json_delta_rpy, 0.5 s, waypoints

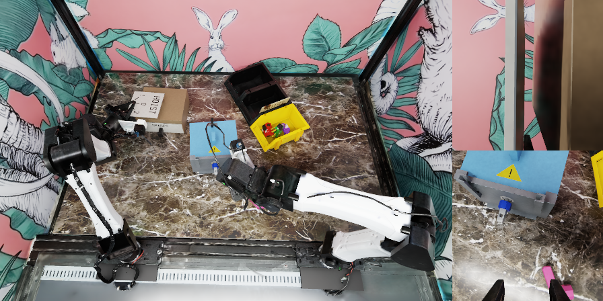R 185 -27 179, 52 22 -82, 36 -93 -2, 35. L 502 366 98, 87 -49 -1, -3 -2 -100, 3. Camera -97 6 875, 47 1 -88, 2 -100 0

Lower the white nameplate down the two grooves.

{"right": {"position": {"x": 49.6, "y": -45.6, "z": 78.4}, "rotation": {"roll": 16.5, "pitch": 9.8, "yaw": 5.8}}, "left": {"position": {"x": -41.1, "y": -46.3, "z": 76.8}, "rotation": {"roll": -5.7, "pitch": -0.5, "yaw": 12.7}, "grip": 0.00}}
